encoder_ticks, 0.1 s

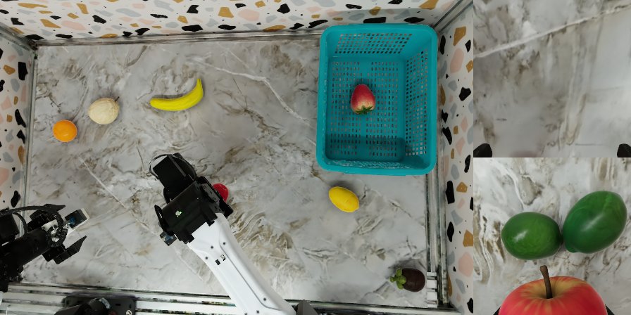R joints 40 123 114 -80 -7 -92, 307 -18 127, -6 11 -99, 74 67 3, 57. L joints 18 73 47 -50 10 75, 243 351 89, 27 -11 -96, -83 -53 -18, 92. Camera 361 -167 854, 7 12 -99, 1 -99 -12
2504,3442,3346,1137,1969,1004,57,2249,2881,2584,1475,2167,2905,92

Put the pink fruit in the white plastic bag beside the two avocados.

2544,3524,3479,1054,1953,898,46,2354,2918,2641,1393,2150,2970,94
